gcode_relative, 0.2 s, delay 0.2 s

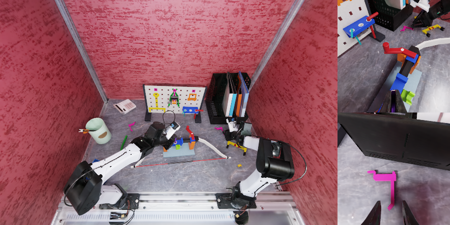R 406 -355 40, 69 14 -71, 20 -98 1, 30. L 290 18 178, 49 -68 -55, -82 -57 -2, 8. Camera -111 64 879, 63 -2 -77, -1 -100 2

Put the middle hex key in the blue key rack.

T1 G91 G1 X0.0 Y0.0 Z0.0 A0.0 B0.0 C0.0 S29.7
T2 G91 G1 X-0.2 Y-0.3 Z3.0 A0.0 B0.0 C0.0 S0.0
